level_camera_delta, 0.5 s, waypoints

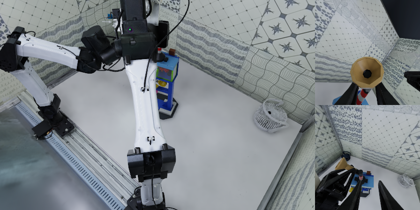R 10 371 584, 36 36 86, 93 -10 -35, 34. L -25 426 663, 85 -29 44, 23 -54 -81, 32. Camera 856, 0 79 62, 100 0 0

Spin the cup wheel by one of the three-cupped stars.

R500500500500500500501 L484498495501500498499
